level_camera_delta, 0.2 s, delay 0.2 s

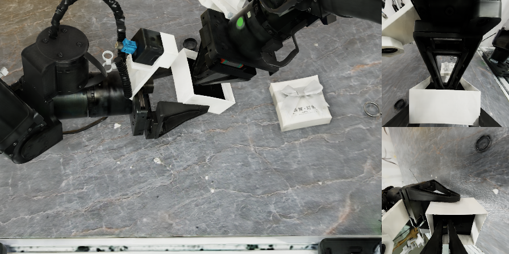R -2 576 344, -61 79 -9, 77 62 14, 9. L -12 604 343, 96 22 19, 20 -1 -98, 68. Camera 692, -2 91 42, 100 2 0

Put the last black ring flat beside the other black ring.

R501496501499500500491 L501499500501500499496
